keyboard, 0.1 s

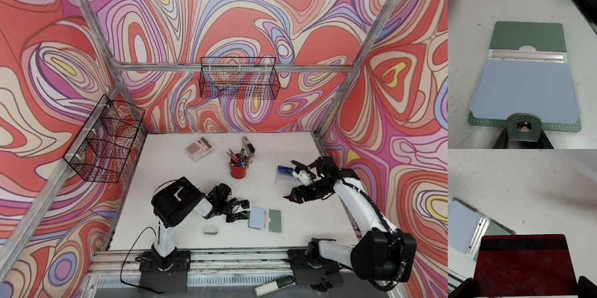R 332 754 347, -31 94 14, 91 26 32, 84. L 110 875 309, 86 51 -9, -9 -2 -100, 21. Camera 888, 0 77 63, 100 -1 0

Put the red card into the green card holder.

R> a7 f4 s4 i2 q3 j2 x5 L> x7
